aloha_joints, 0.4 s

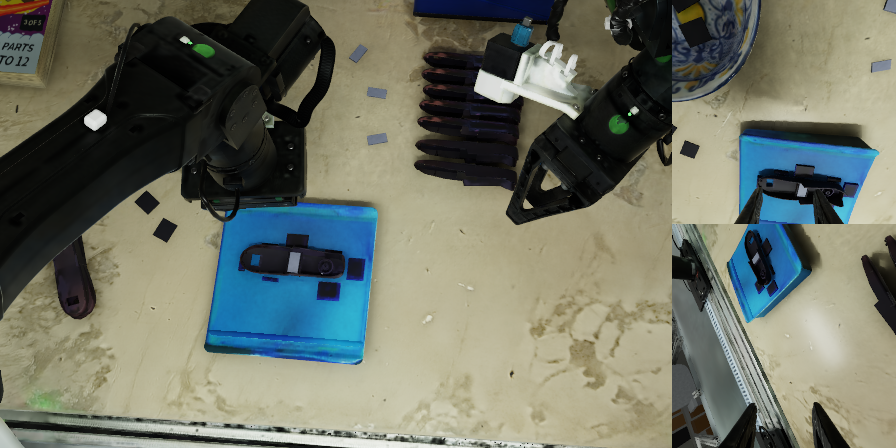R joints 15 105 84 -82 -38 -36, 257 -130 138, -35 55 -76, 60 -49 -63, 39. L joints -34 103 79 -62 3 -35, 282 102 88, 2 -8 -100, 1 -100 8, 34. Camera 3 2 860, 31 4 -95, 1 -100 -4
[-0.598, 1.796, 1.377, -1.074, 0.045, -0.616, 0.37, 0.266, 1.841, 1.470, -1.437, -0.662, -0.637, 0.43]

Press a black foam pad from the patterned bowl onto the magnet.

[-0.449, 1.926, 1.625, -1.232, 0.018, -0.621, 0.37, 0.266, 1.841, 1.470, -1.437, -0.662, -0.637, 0.41]
